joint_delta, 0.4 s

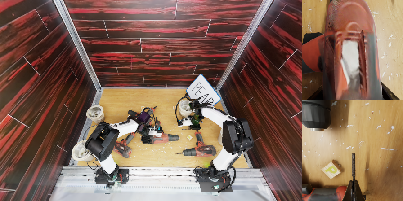R joints 12 99 67 -57 -10 -80, 285 -207 61, -4 17 -99, 100 7 -3, 3. L joints -35 96 51 -29 27 53, 224 59 35, -7 -50 -86, -100 3 6, 69. Camera -134 62 897, 63 0 -78, 0 -100 -1

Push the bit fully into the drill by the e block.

R536447420519504578497 L500500500500500500459
